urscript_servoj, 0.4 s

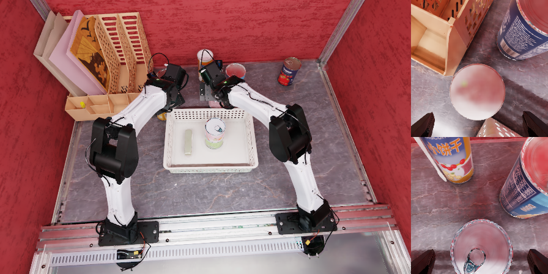R joints 33 133 115 -38 22 28, 517 -36 92, 63 -3 -77, -4 -100 1, 91. L joints -23 118 97 -50 -23 -47, 456 184 100, 43 26 -86, 49 -87 -2, 90. Camera -81 43 853, 46 -2 -89, -6 -100 -1
servoj([0.5760, 2.3295, 2.0089, -0.6579, 0.3785, 0.4832]) # right
rq_move(3) # right
servoj([-0.3982, 2.0553, 1.6927, -0.8662, -0.4094, -0.8186]) # left
rq_move(7) # left

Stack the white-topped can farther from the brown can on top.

servoj([0.5712, 2.3718, 1.9547, -0.5679, 0.3805, 0.4881]) # right
rq_move(2) # right
servoj([-0.3619, 2.1160, 1.6599, -0.7580, -0.3929, -0.7759]) # left
rq_move(4) # left
